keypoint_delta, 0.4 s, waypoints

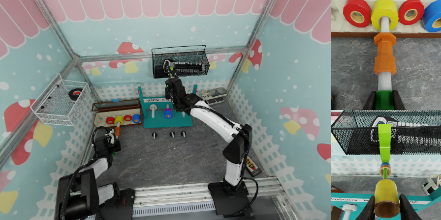R 38 498 580, -6 36 93, 100 -1 7, 32. L -342 789 390, -8 62 78, 99 -2 12, 21. Camera 852, -1 77 64, 100 1 0

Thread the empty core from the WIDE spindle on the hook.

R500505501510501500488500499 L500500500479500497521500503
